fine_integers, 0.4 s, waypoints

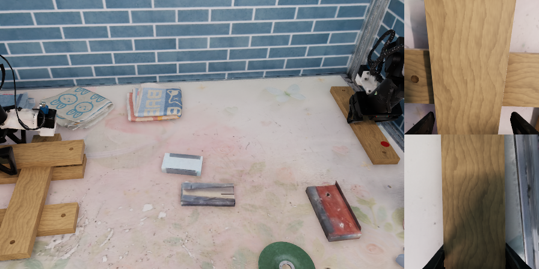R 557 -448 16, 42 1 -91, 3 -100 0, 58. L 385 359 54, 2 -16 -99, -99 -14 1, 83. Camera -124 1 561, 75 -4 -66, -3 -100 3
55689,-44819,1630,-30646,-491,-6807,5795,38463,35854,5378,22806,-19866,1790,8312

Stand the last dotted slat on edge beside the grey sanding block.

55715,-43820,5630,-30621,-417,-6819,1775,37384,32881,11378,22340,-18802,2093,6648
